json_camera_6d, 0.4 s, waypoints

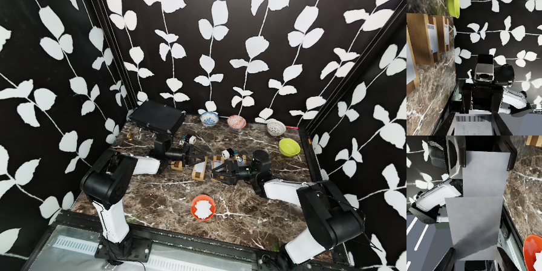R 46 154 680, -100 4 -1, 1 64 77, 40. L -1 94 743, 99 10 3, 9 -66 -74, 40. Camera 797, 3 -64 -77
{"right": {"position": [0.046, 0.154, 0.680], "rotation": [-0.038, -0.766, 0.641, 0.015, 0.641, 0.767], "gripper": 0.040}, "left": {"position": [-0.001, 0.094, 0.743], "rotation": [0.051, -0.744, 0.666, 0.088, -0.661, -0.745], "gripper": 0.040}}

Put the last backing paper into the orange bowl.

{"right": {"position": [0.049, 0.196, 0.668], "rotation": [-0.072, -0.717, 0.693, 0.296, 0.648, 0.702], "gripper": 0.027}, "left": {"position": [-0.045, 0.081, 0.770], "rotation": [0.084, -0.754, 0.652, 0.351, -0.590, -0.727], "gripper": 0.028}}
